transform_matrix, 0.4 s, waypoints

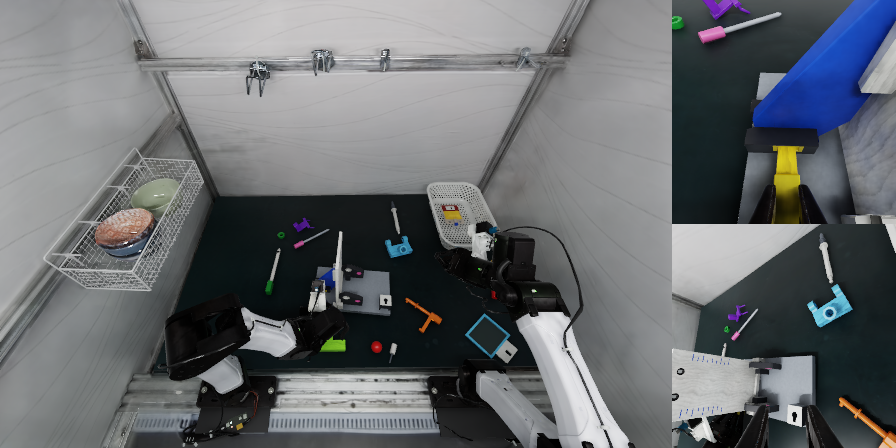R 260 -237 255, 70 42 -57, -3 -79 -61, 23. L 239 91 43, 85 -8 -52, -9 -100 2, 16. Camera -134 37 862, 65 1 -76, 0 -100 -1
right matrix: 0.709 -0.030 0.704 0.260 -0.448 -0.790 0.418 -0.237 0.544 -0.613 -0.573 0.255; gripper: 0.023
left matrix: 0.523 -0.085 0.848 0.239 -0.025 -0.996 -0.085 0.091 0.852 0.023 -0.523 0.043; gripper: 0.016

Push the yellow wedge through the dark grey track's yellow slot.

right matrix: 0.712 -0.028 0.701 0.260 -0.443 -0.793 0.419 -0.237 0.544 -0.609 -0.577 0.255
left matrix: 0.550 -0.097 0.829 0.249 -0.038 -0.995 -0.091 0.089 0.834 0.019 -0.551 0.045; gripper: 0.000
